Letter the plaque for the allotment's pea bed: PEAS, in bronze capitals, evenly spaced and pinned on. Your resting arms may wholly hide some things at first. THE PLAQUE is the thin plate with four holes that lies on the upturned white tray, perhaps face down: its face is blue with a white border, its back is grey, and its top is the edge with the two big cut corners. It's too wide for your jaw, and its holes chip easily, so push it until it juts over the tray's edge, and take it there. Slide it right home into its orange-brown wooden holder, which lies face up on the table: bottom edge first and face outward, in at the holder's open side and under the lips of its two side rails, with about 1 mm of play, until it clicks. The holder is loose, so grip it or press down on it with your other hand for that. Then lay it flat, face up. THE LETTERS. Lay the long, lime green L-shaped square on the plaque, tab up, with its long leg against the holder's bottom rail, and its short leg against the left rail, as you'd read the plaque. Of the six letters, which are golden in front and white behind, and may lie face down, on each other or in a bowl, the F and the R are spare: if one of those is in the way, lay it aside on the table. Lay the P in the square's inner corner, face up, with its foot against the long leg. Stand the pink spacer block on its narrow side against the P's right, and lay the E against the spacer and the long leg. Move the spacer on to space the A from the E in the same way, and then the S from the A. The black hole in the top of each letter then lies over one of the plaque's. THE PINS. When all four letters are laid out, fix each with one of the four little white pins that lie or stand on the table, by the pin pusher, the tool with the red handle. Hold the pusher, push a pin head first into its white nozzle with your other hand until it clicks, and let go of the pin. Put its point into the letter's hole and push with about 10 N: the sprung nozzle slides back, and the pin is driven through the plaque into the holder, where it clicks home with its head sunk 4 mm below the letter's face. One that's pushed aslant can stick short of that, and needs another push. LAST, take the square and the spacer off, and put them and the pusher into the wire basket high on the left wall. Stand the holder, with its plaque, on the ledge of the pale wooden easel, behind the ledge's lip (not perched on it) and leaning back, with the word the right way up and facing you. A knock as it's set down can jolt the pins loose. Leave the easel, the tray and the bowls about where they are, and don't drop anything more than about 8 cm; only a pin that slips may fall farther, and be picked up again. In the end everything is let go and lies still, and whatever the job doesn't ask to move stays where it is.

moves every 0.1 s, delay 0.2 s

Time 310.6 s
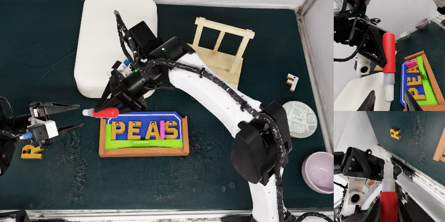C567 R468663319425550457563574477023 L457664317595509529519557420043

L509506505498498499500
L508506505497498499500
L507506504498498499500
L509506503
L508507503498498499500
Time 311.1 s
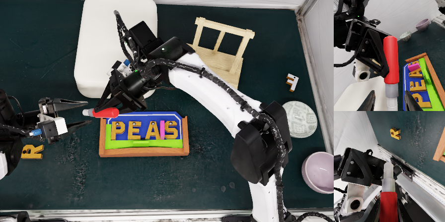C567 R468663319425550457563574477023 L461664319596509528518558420043

L508507503498498500500
L508507503497498500500
L506507502498498500500
L504506502498498500500
L501506502498498500500
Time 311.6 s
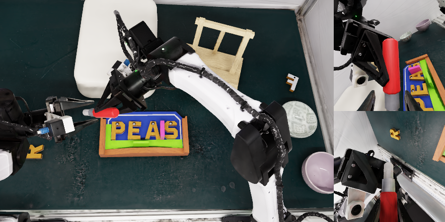C567 R468663319425550457563574477023 L465664320596508528518558420043

L501506501498498500500
L501506500
L501506500
L500506499
L500504500
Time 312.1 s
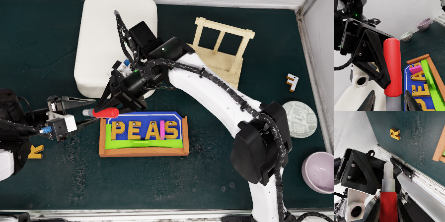C567 R468663319425550457563574477023 L465664321595509529519558421043

L500502500
hold
hold
hold
L500501499500500500460
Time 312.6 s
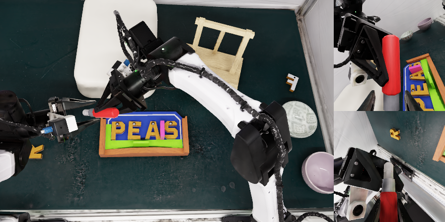C567 R468663319425550457563574477023 L465665321595509530520557420043

L500501499500500500460
L500500500500500500479
L500499500500500500482
L500499500500500500482
L500499500500500500482
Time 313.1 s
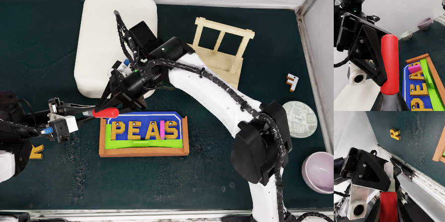C567 R468663319425550457563574477023 L465666321595509530520556420019

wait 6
R500499500500500500524
R500499500500500500524
R500499500500500500520
hold
hold
hold
hold
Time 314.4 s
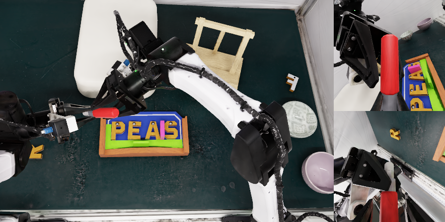C567 R468663319425550457563574477045 L465666321595509530520556419019

hold
R508494505
R516489510
R526483517
R534480522
R532487519
R533508514501501495500
R534526510503502490500
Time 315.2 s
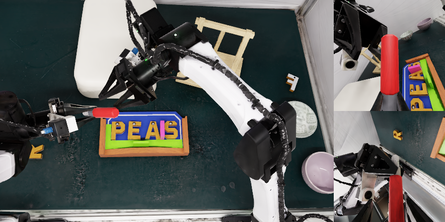C567 R474654324424551460561576480045 L465666321595509530520556419019

R531530509504502489500
R534526510508503488500 L498485501499498499490
R536517511512503489500 L497470502498495499490
R539516510514503489500 L496457502497493498490
R541517512515502488500 L492456504495491498490
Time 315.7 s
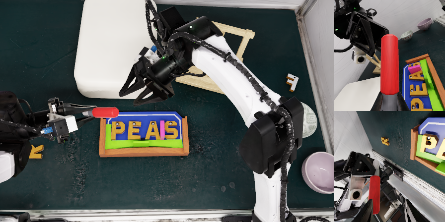C567 R485661328428559463568570480045 L465664320595509531521556420019

R541520513514502487500 L489463506490489497490
R541522513514502487500 L486469509486488497490
R544523511513502486500 L482470511485487497490
R546522509513501485500 L479469512486486497490
R545520509513501485500 L479470512486485497490
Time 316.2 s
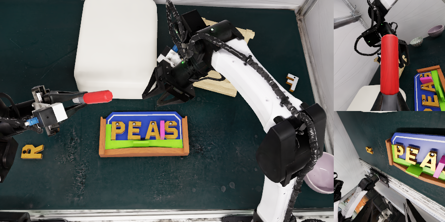C567 R499667330437573474577562487045 L463643321592506539529557423019

R546519507513500485481 L477472512486485496490
R547520506512500484481 L474472513486484496490
R548520505511500484489 L472473514486484496490
R549520504511500484500 L471473514486484496490
R550520502510499483500 L470474514487483496490
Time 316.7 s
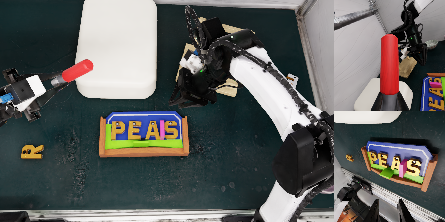C567 R515674331450585485586550493027 L455627324584507554545548425019

R549519501509499483500 L471477513487484496490
R549518499509499483500 L469480514487484495490
R550518497508499482500 L467482515487484495490
R549517496507499483500 L467485516487484495490
R550516495507498482500 L467485516487484495490
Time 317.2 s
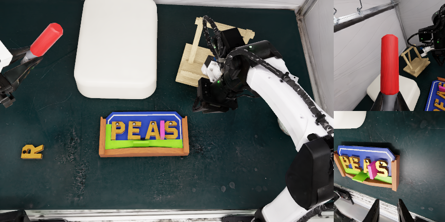C567 R531680330466594493594534497026 L444613328572509569561540431019

R551516493506498482500 L466485516488484495490
R549515492505498482500 L466486515489484495490
R549514490504498482500 L464488515489484495490
R550514489504498481500 L463489515488483495490
R549514487503498481500 L464490515489484495490
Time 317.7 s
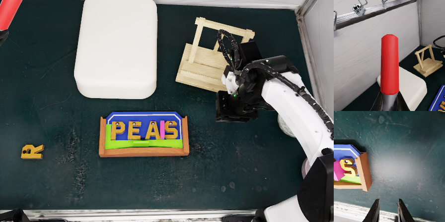C567 R548685326484599499599516499026 L431604332557514581575530441019

R536510492502498486500 L461491516489483495490
R523506498502498490500 L458492516489482494490
R514504502501499494500 L461494514490484495490
R510504501501500495500 L460496514490484495490
R509504499500500496500 L458497514489483495490
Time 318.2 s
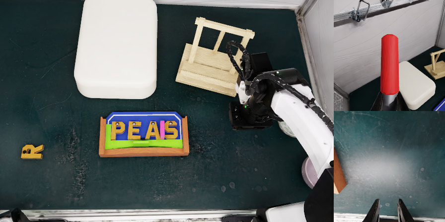C567 R559688323498600502600502502026 L417596337541520589587521456019

R509503499500500497500 L460498513490484495490
R507503499 L457501513490483495490
R505501499 L455503513490483495490
R502500499 L458503512491484495490
L455506512491484495490
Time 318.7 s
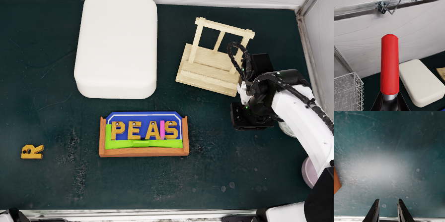C567 R561689323501600502600499502026 L403592341524527593595513472019

L453509511490483495490
L454509511491484496490
L453514510491484496490
L454519508491485495490
L455519507492486496490
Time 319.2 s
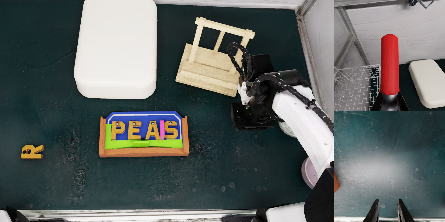C567 R561689323501600502600499502026 L387591344507535593599508490019

L463516506494489497490
L471516505495491498490
L477516504496494498490
L479515503497495499490
L480516504497495499490
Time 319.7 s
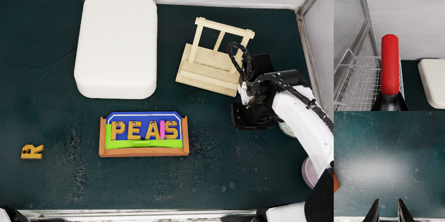C567 R561689323501600502600499502026 L375596345496543590600503503019

L481518506496496499490
L482516506497496499490
L482515506497497499490
L482515505497497499490
L482516506497497499490
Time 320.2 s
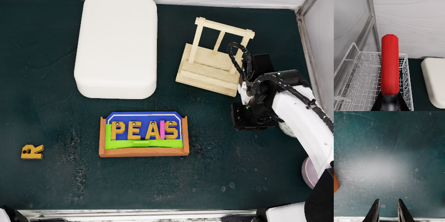C567 R561689323501600502600499502026 L372599345492545589600503507019

L485514505498498500490
L488512505
L489509505
L490505505
L490505504
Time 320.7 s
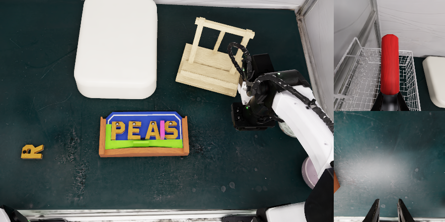C567 R561689323501600502600499502026 L370602345492548588600501509019

L490505504
L491504505
L493502504
L496501504
L497500502
hold
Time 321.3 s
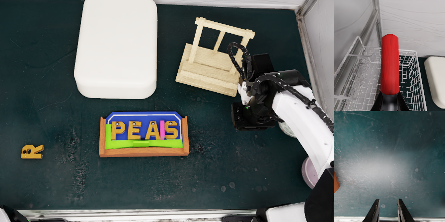C567 R561689323501600502600499502026 L368603346491548587599502510019

hold
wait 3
L502514500495500499490
L502529500490500498490
L502544500486500498490
L502553500482500497490
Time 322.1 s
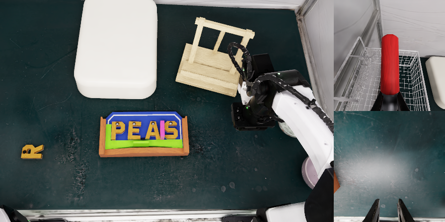C567 R561689323501600502600499502026 L367604346490548587599503510019

L504552499482500497490
L506547498484500498490
L506539497486500498490
L506531496488501498490
L506517497492501499490
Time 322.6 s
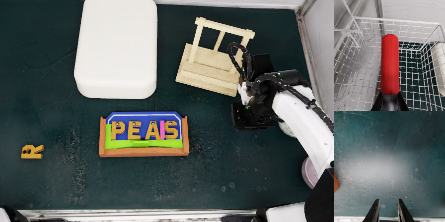C567 R561689323501600502600499502026 L366621347490563577599502511019

L507512497495501498490
L508509497496501498518
L508508497496501498518
L508506497497501498516
L508506497497501498500
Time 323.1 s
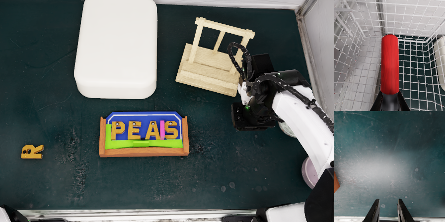C567 R561689323501600502600499502026 L365626346490567573599503511027

L508506497497501498500
L506505497497501498500
L504503497
L502501497
L500481498506499500500
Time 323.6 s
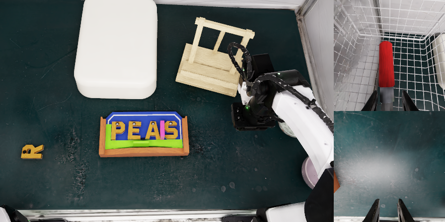C567 R561689323501600502600499502026 L367627346492569572600501510035

L499463499512499501500
L499445499517499502500
L501431499522500503500
L502425499524500502500
L502426499525501502500
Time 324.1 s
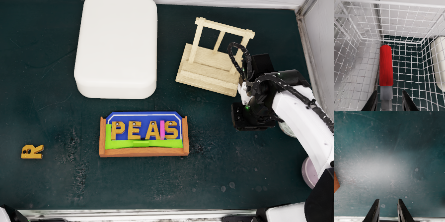C567 R561689323501600502600499502026 L367621346491565575599502510035

L510435499518502501500
L519446498510502500500
L532464497504503498496
L541491497497502495500
L542511496492501493500
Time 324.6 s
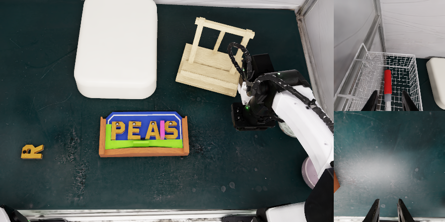C567 R561689323501600502600499502026 L370595345488545588599506510035

L540513492493498495500
L539507487496497497500
L538503486498496499500
L535499488501496500500
L533503492501496500500
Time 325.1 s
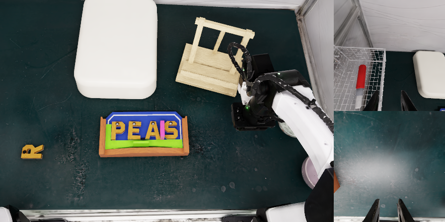C567 R561689323501600502600499502026 L389600345496554584600501504032

L530505495501495499500
L530504498502495500500
L529504498503494500500
L528504498503494499500
L528503497503494499500
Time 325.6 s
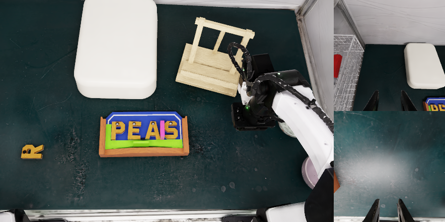C567 R561689323501600502600499502026 L408605341499560580600501501032

L528503498504494499500
L528506498504494499500
L527508498503493498500
L527507499504493498500
L527507500504493497500
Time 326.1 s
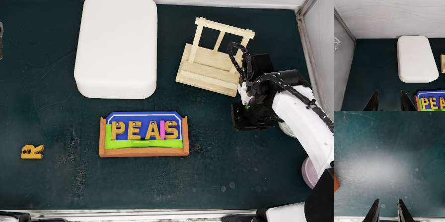C567 R561689323501600502600499502026 L425613338500564577600502499032

L528509500504493497500
L528509500504493497500
L528509500504493497500
L527510500503493497500
L527511500503492496500
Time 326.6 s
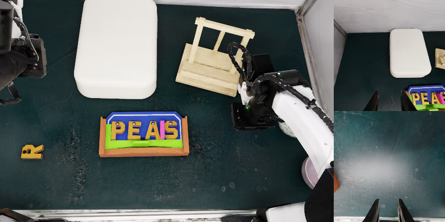C567 R561689323501600502600499502026 L440621335500567575600502498032

L528514501502493496500
L530519502501493497500
L531522503501493497500
L531522503501493497500
L530522503501494497500
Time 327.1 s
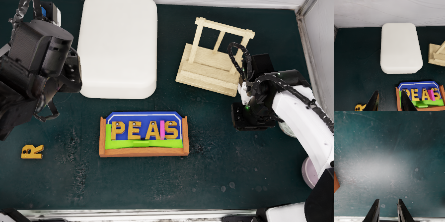C567 R561689323501600502600499502026 L454629332501568573600502497032

L530522503501494497500
L531523502501494497500
L531525502501494497500
L531526502501495497500
L530526501501495497500
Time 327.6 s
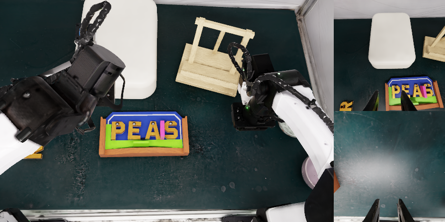C567 R561689323501600502600499502026 L468640330501571570600501497032

L530527501500495497500
L531528501500495497500
L530529501500495497500
L529531500500495497500
L528532500500496497500
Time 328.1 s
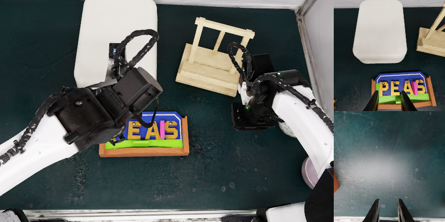C567 R561689323501600502600499502026 L481652327502574567600500497032

L528532500500496498500
L527534501500496498500
L527535500500496498500
L526536500500496498500
L524537500500497498500
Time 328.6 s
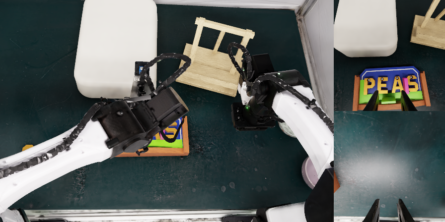C567 R561689323501600502600499502026 L493666325502577563600500497032

L523539500499497497500
L520538500499497497500
L516528502500497497500
L513525501500498497500
L510522502499498497500
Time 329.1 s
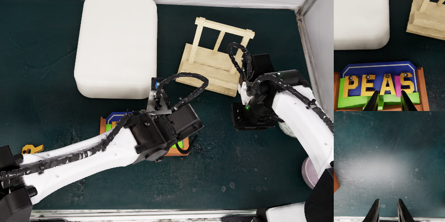C567 R561689323501600502600499502026 L501680323502579561600500497032

L508523501499498498500
L507523501
L506522500498499499500
L506518500
L505516500
